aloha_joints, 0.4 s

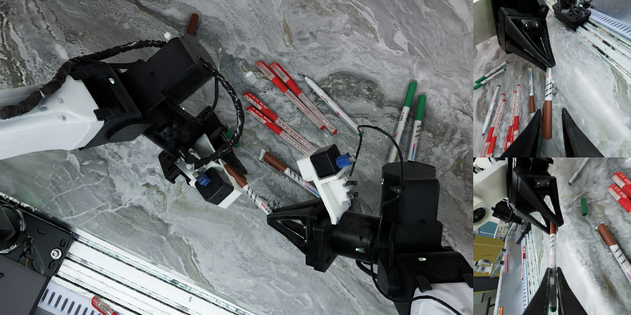R joints 27 87 33 -9 -56 -5, 179 -58 77, -15 85 -50, 64 -30 -71, 9. L joints -32 95 44 -14 47 76, 207 27 72, -15 -77 -62, -89 38 -25, 29. Camera 145 -10 746, 13 6 -99, 41 -91 0
[-0.566, 1.653, 0.775, -0.251, 0.820, 1.320, 0.31, 0.474, 1.517, 0.568, -0.165, -0.970, -0.092, 0.10]

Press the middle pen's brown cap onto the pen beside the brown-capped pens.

[-0.409, 1.647, 0.923, -0.605, 0.887, 1.597, 0.32, 0.480, 1.516, 0.561, -0.155, -0.961, -0.081, 0.00]
